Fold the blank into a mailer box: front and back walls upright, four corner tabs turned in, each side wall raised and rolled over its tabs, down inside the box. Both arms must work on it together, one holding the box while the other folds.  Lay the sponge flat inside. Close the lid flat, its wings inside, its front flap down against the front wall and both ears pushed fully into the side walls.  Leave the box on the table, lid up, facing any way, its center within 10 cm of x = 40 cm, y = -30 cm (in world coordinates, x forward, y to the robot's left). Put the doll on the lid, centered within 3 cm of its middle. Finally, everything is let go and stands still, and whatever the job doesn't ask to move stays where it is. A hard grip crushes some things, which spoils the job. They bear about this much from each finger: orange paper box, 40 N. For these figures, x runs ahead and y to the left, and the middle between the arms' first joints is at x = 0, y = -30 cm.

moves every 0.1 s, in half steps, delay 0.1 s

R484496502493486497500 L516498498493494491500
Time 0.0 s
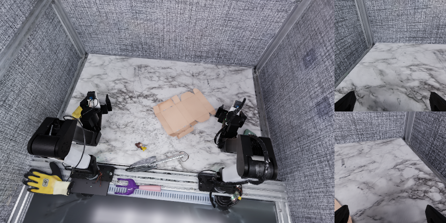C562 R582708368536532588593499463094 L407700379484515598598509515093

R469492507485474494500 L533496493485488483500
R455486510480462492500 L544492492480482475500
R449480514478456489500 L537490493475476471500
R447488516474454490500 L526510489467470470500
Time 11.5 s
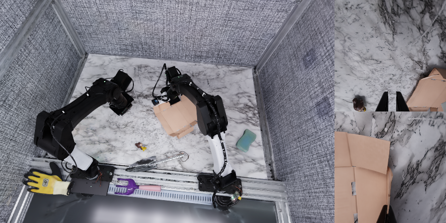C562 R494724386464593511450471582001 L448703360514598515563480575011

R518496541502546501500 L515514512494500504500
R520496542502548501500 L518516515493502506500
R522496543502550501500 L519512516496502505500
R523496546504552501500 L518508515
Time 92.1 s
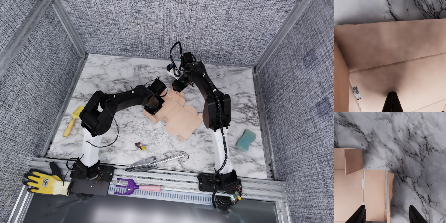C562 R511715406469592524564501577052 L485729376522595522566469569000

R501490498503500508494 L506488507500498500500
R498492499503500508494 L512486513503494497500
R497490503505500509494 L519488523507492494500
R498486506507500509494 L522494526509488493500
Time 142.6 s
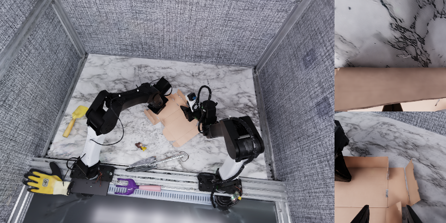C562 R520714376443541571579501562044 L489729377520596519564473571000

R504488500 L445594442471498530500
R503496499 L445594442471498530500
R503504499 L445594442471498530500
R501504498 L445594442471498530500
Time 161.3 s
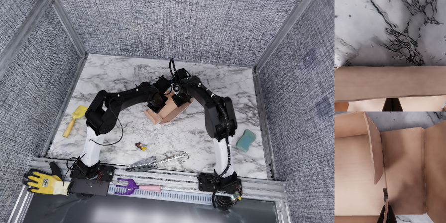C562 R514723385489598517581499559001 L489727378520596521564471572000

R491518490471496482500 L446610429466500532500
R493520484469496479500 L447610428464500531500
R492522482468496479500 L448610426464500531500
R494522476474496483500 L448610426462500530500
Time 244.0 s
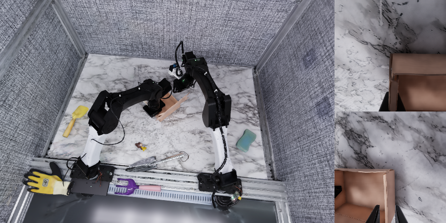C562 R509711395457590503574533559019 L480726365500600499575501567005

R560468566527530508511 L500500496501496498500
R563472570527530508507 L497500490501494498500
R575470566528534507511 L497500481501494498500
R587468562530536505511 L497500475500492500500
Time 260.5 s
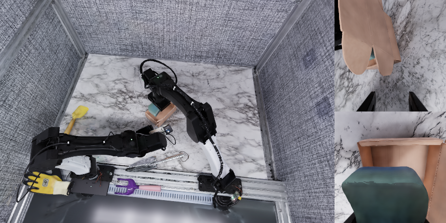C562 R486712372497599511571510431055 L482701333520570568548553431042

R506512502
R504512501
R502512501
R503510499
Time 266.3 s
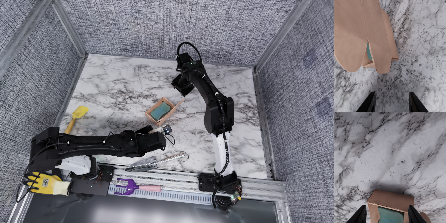C562 R513707394479596517573527437051 L481703332520573565548551429042

R532468485499472525495 L501482513484498474500
R513472466496470520500 L505486510485500477500
R505476461494472515500 L508488507488500480500
R493480467497478512500 L509490506493502484500
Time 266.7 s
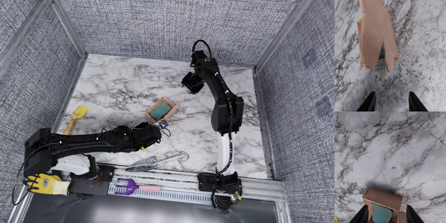C562 R522705395470594514574532441046 L479702334524576561554541427042

R496482471498482510500 L509488504496502488500
R498482473499484508500 L509486506500502489500
R501482475499486508500 L509486506501502492500
R505482476499488508500 L508484507501500492500
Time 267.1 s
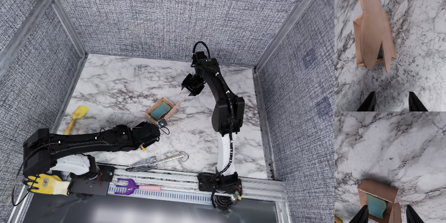C562 R522705390467594508578532447046 L479702334527577558555537425042

R507482477499488508500 L506486507502500494500
R506482474499488508500 L505490504
R502482479501490509500 L503494503
R500482485502492507500 L504494501
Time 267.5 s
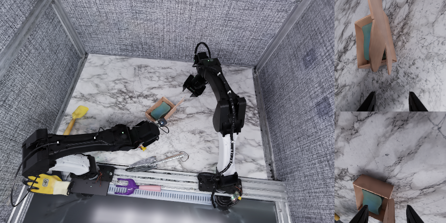C562 R523704388466594504580531449046 L480701335529576558556535425042

R497482492503494508500 L502496501
R496484494503494508500
R495484496503496508500
R495484496503496508500
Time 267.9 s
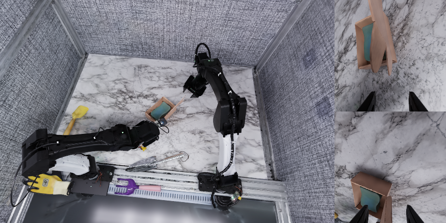C562 R524704387465594503581532451046 L480701335529576558556535425042

R495486496504496506500
R497490497
R498496499
hold
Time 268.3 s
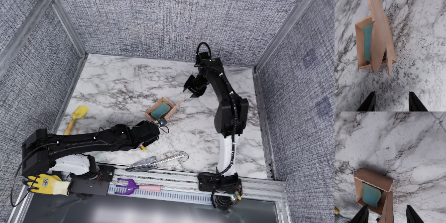C562 R523702386463593504581534452046 L480701335529576558556535425042

R499504502
R499504502
R499504502
R501504503
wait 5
R495504496497508501500 L510500508499502497500
R488504491497516501500 L521500517500504496500
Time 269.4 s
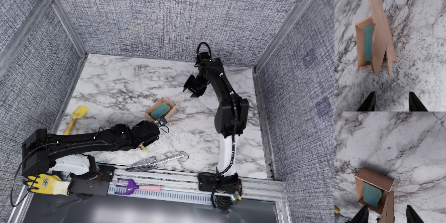C562 R523702386462593504581535453046 L480700335530576558556535425042

R483502483497518503500 L529500524
R479490481499520502500 L534506528497504497500
R475480482501518503500 L533514526
R474480483501514503500 L528514522494504498500
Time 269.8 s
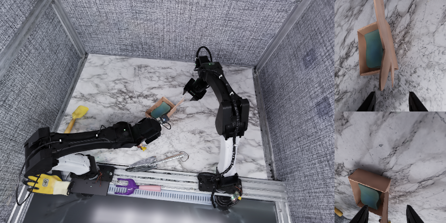C562 R523705382463593503577533445046 L483699338531575559557535425042

R479486487501512503500 L523514518
R485492488499510502500 L518514515
R486492486500506500500 L516514513496502500500
R485490483500504500500 L515516512
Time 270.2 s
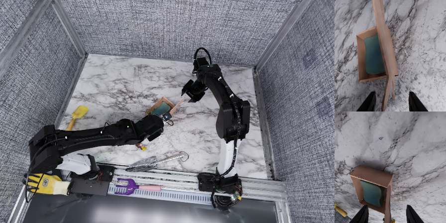C562 R521704380462593504574533441046 L486699341532575558557533425042

R483488483 L514514514
R487488484500502500500 L512516513
R490488492 L509516510
R493490497 L509514506
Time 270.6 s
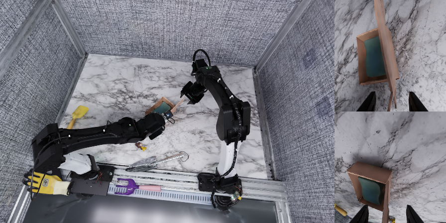C562 R520704377462593503574532440046 L487700343532575558557533425042

R493490497 L507514503
R493490497 L506514502
R493490497 L506514502
R494490498 L506514502
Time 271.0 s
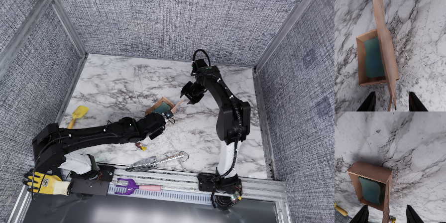C562 R519704377462593503573532440046 L487700343532575558557533425042

R496492499 L506512502
R500494500 L504508501
hold
hold
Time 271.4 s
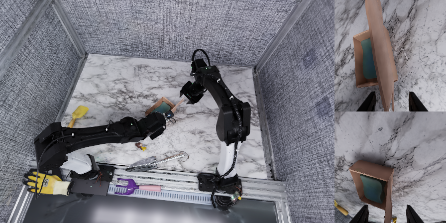C562 R518703377462592504573533440046 L488701343532576556556532424042

hold
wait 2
R499500497497500497495 L498500499498498499495
R496500494496500494495 L501500498495498496495
R494500498497498497495 L499500497497498497495
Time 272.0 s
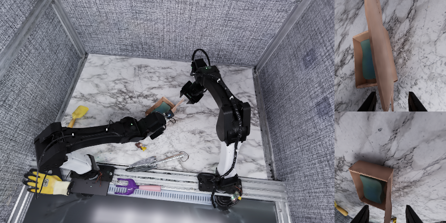C562 R519703377463593504573532440044 L488701343532576556556532424039

R496504500498498499495 L498500499499498497495
R499508502498500499495 L498500499499498497495
R499508502496500499495 L498500499499498497495
R501508503496500499495 L498500499498498499495
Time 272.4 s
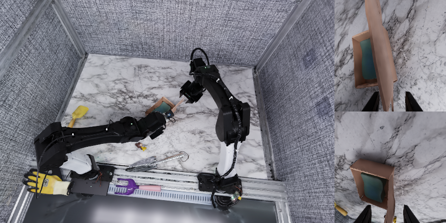C562 R518702377463593504574532441039 L488701343533576556556531424034

R499508502498500499495 L498500499498498499495
R499512502496500499495 L498500499498498499495
R500514500496500499495 L498500499498498499495
R500514500496500500495 L498500499500500500495
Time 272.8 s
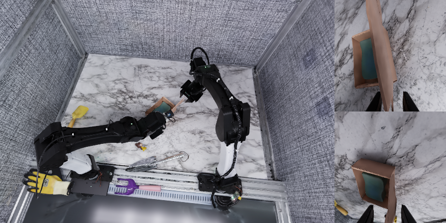C562 R518701377463593504574532441033 L488701343533576555557531424026

R500514500496500500495 L498500499500500500495
R500512500498500499495 L498500499500500500495
R500506500498500499495 L498500499500500500495
R502502501500500500495 L498500499500500500495
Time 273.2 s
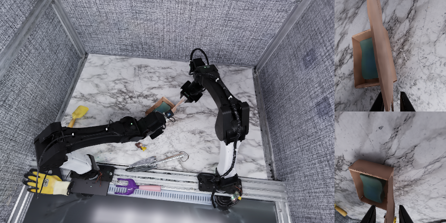C562 R518703377464593503574531440028 L488701343533577555557530424020

R500500500500500500495 L498500499500500500495
R500500500500500500495 L498500499500500500495
R500500500500500500495 L499500497500500500495
R500500500500500500495 L498500499500500500495
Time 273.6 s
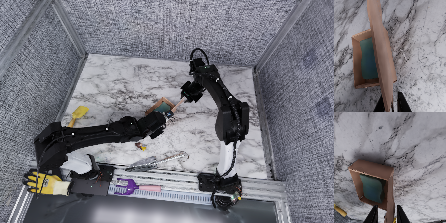C562 R518703377464593503574531440022 L488701343533577555557530424013

R500500500500500500495 L498500499500500500495
R500500500500500500495 L498500499500500500495
R500500500500500500495 L498500499500500500495
R500500500500500500495
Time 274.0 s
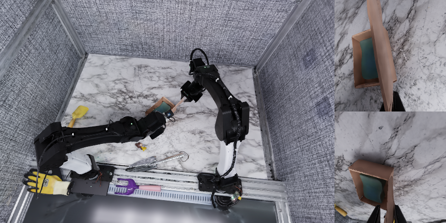C562 R518703377464593503574531440017 L488701343533577555557530424003

R500500500500500500495
R500500500500500500495
R500500500500500500495
R500500500500500500495
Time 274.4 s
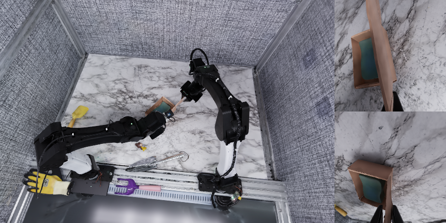C562 R518703377464593503574531440011 L488701343533577555557530424001

R500500500500500500495
R500500500500500500495
hold
hold
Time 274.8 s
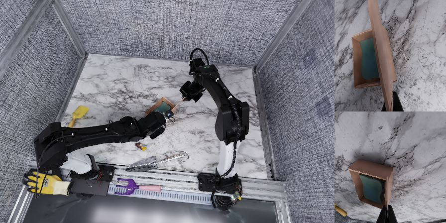C562 R518703377464593503574530440001 L488701343533577555557530424001

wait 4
L501502498499502502500
R500500500502496501500 L501502496499506502500
R500500500504488500500 L503504493499516508500
R500500500509478499500 L504506489497528512500
R499500502513464499500 L504506489498540516500
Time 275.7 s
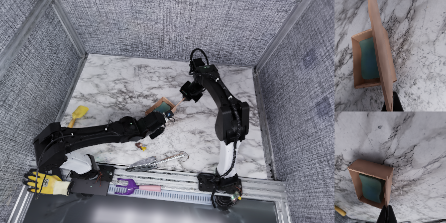C562 R518703377464593502575531442001 L488701343534577554555531422001

R499500502517456496500 L503506488496548520500
R497500503519452497500 L501508487496552522500
R499500504519452497500 L501508487495552524500
R499500504519452497500 L499508487495552524500
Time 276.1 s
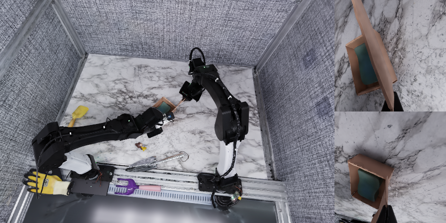C562 R517702377464593502585533458001 L489701343539579547538533414001

R499500504521452495500 L499508487494552526500
R499500502521452495500 L501508486494554526500
R501500503521452495500 L504510484494556526500
R501500503522452494500 L505512483492556525500
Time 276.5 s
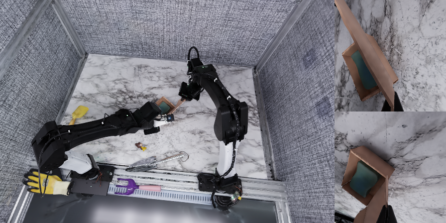C562 R516702376464593502591535480001 L488701344540583539518535408001

R502500505522452494500 L503512482492556525500
R503500503524450492500 L503512482490556524500
R503500503524450492500 L499514480490556526500
R503500503525450491500 L497516480490558526500
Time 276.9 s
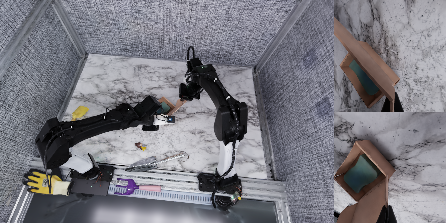C562 R515702376465594502594535502001 L488700344540587529496534406001

R503500503525450491500 L497516480490558526500
R503502503526450493500 L497514480490560524500
R503502503526450493500 L495514479490560526500
R506504502526452493500 L496514477488560525500
